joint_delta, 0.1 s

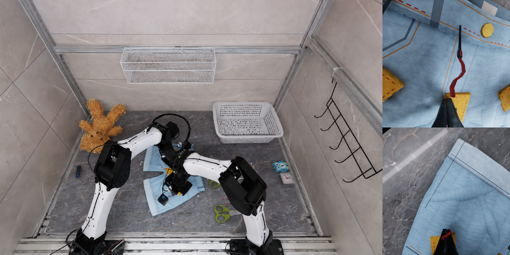R joints 49 113 77 -49 -18 -94, 212 18 42, -17 27 -95, 61 79 12, 0. L joints -30 134 108 -64 17 32, 364 31 26, -14 -23 -96, -87 -43 24, 0. Camera -120 -49 883, 65 -1 -76, -1 -100 1

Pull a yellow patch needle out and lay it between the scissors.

R502478502485484514499 L498524508498499503500
